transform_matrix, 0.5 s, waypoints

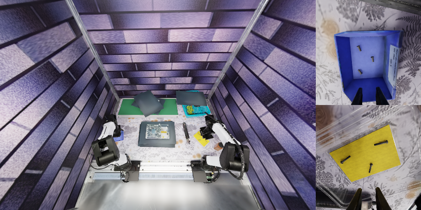R 210 -335 83, 0 0 -100, -98 -21 0, 21. L 237 425 75, 6 15 -99, 98 18 8, 20. Camera -99 47 920, 63 1 -78, 0 -100 -2
right matrix: 0.211 -0.977 -0.002 0.210 -0.977 -0.211 0.003 -0.335 -0.004 0.001 -1.000 0.083; gripper: 0.021
left matrix: -0.187 0.981 0.058 0.237 0.973 0.176 0.148 0.425 0.135 0.084 -0.987 0.075; gripper: 0.020

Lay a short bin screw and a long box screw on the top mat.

right matrix: 0.212 -0.977 -0.002 0.210 -0.977 -0.212 0.006 -0.335 -0.006 0.000 -1.000 0.083; gripper: 0.022
left matrix: -0.218 0.975 0.045 0.240 0.953 0.203 0.224 0.439 0.209 0.092 -0.973 0.083; gripper: 0.019
